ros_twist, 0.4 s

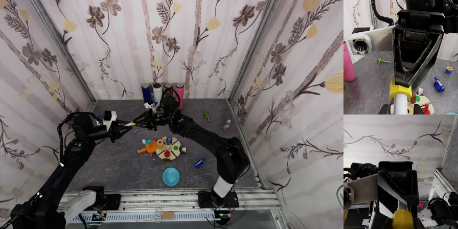R 272 99 324, -8 99 -13, 6 -12 -99, 21. L 263 135 312, 35 -93 -9, -94 -35 1, 25. Camera -141 -59 877, 64 -1 -77, -2 -100 0

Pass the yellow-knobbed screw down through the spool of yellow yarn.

right_twist: {linear: {x: 0.000, y: 0.000, z: 0.001}, angular: {x: -0.01, y: 0.00, z: -0.01}}
right_gripper: {position: 0.000}
left_twist: {linear: {x: -0.001, y: 0.000, z: -0.001}, angular: {x: 0.00, y: 0.00, z: 0.00}}
left_gripper: {position: 0.026}
